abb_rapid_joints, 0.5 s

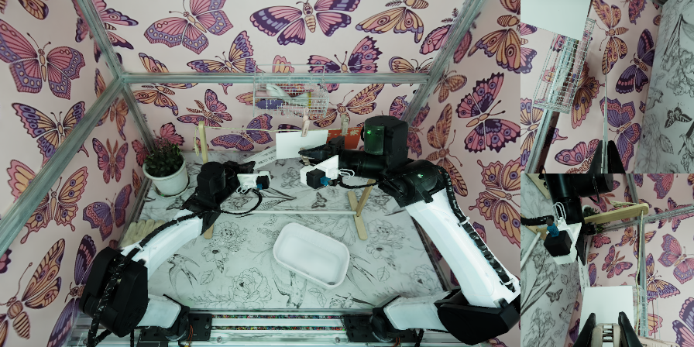R joints 28 79 99 -43 -29 -85, 301 -52 436, 48 81 -34, 41 13 90, 18. L joints -25 81 53 19 10 71, 406 86 293, 81 -57 -13, -31 -23 -92, 1. Camera -117 57 865, 65 0 -76, 1 -100 0
T_ROB_R: MoveAbsJ [27.9,79.2,98.9,-42.6,-29.2,-84.5], vmax, fine, tool0;
T_ROB_R: g_MoveTo 18.5;
T_ROB_L: MoveAbsJ [-25.0,80.7,53.5,19.2,10.1,70.7], vmax, fine, tool0;
T_ROB_L: g_MoveTo 1.1;

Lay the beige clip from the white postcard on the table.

T_ROB_R: MoveAbsJ [25.2,75.6,93.7,-45.5,-28.7,-88.8], vmax, fine, tool0;
T_ROB_R: g_MoveTo 14.3;
T_ROB_L: MoveAbsJ [-29.0,80.6,46.5,23.9,14.7,80.2], vmax, fine, tool0;
T_ROB_L: g_MoveTo 0.0;
